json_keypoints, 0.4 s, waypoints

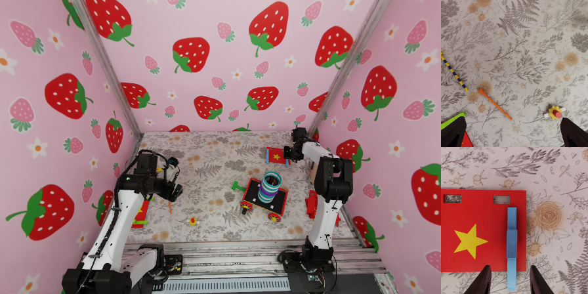R 514 -358 61, 46 -12 -88, -20 -98 3, 40. L 250 254 189, 44 -27 -86, -50 -87 1, 95. Camera -132 66 863, 67 -2 -74, -2 -100 1
{"right": {"points": [458.5, -344.3, 166.7, 519.9, -328.5, 60.5, 508.0, -387.8, 62.0]}, "left": {"points": [196.8, 286.3, 292.1, 221.1, 204.7, 189.9, 278.6, 304.3, 188.7]}}

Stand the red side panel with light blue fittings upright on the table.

{"right": {"points": [462.4, -349.1, 165.3, 525.5, -332.3, 60.3, 514.1, -390.9, 61.0]}, "left": {"points": [199.9, 287.2, 293.5, 224.5, 206.1, 190.8, 281.3, 306.7, 189.9]}}
